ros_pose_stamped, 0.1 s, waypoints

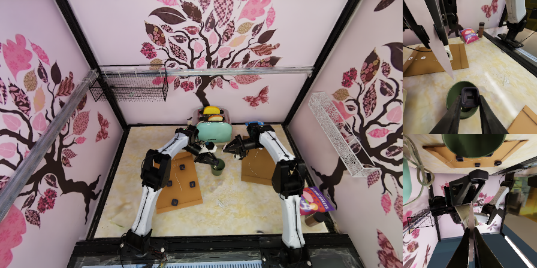R 416 -41 213, -22 96 -19, -98 -22 0, 9. L 398 16 130, -26 -86 -45, -96 29 0, 30. Camera -85 39 907, 65 5 -76, 8 -100 0
right_pose: {position: {x: 0.4164, y: -0.0408, z: 0.2125}, orientation: {x: -0.602, y: 0.481, z: 0.499, w: 0.397}}
right_gripper: {position: 0.0090}
left_pose: {position: {x: 0.3979, y: 0.0163, z: 0.1304}, orientation: {x: 0.508, y: -0.681, z: 0.314, w: 0.422}}
left_gripper: {position: 0.0299}

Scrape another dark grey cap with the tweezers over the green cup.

right_pose: {position: {x: 0.4083, y: -0.0300, z: 0.2047}, orientation: {x: -0.612, y: 0.481, z: 0.496, w: 0.386}}
right_gripper: {position: 0.0000}
left_pose: {position: {x: 0.3985, y: 0.0105, z: 0.1350}, orientation: {x: 0.503, y: -0.680, z: 0.315, w: 0.431}}
left_gripper: {position: 0.0199}
